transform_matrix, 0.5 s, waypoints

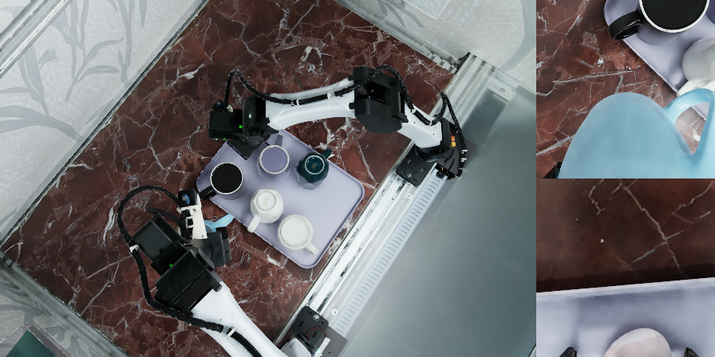R 399 -50 17, 17 -3 -98, -10 -100 1, 60. L 307 218 216, 22 -25 -94, -72 -69 1, 75. Camera 167 168 1040, 12 -16 -98, -81 -58 -1
right matrix: 0.980 -0.099 0.173 0.399 -0.095 -0.995 -0.029 -0.050 0.175 0.012 -0.985 0.017; gripper: 0.060
left matrix: 0.654 -0.725 0.217 0.307 -0.682 -0.689 -0.245 0.218 0.327 0.013 -0.945 0.216; gripper: 0.075

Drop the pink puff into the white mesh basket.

right matrix: 0.980 -0.098 0.173 0.397 -0.094 -0.995 -0.030 -0.052 0.175 0.013 -0.984 0.018; gripper: 0.024
left matrix: 0.653 -0.726 0.217 0.307 -0.684 -0.688 -0.244 0.218 0.327 0.011 -0.945 0.216; gripper: 0.058
